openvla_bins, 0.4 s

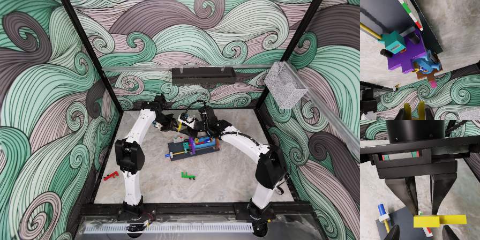R 13 46 824, -80 12 59, 25 -83 50, 45. L -20 52 861, 63 47 62, 23 -88 42, 22. Camera 905, -2 -64 -77

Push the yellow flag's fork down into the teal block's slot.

128 128 128 128 128 128 122 128 128 128 128 128 128 0
